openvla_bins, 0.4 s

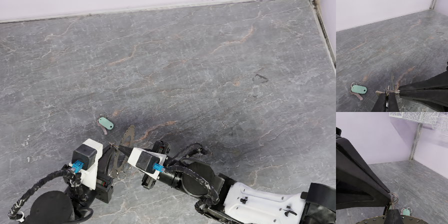R -95 84 579, -91 -38 16, 41 -90 16, 2. L -128 87 566, 38 -68 63, 91 39 -13, 2. Camera 741, 0 -33 -94

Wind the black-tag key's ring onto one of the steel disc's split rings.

128 128 127 128 128 128 0 128 128 128 127 127 128 41
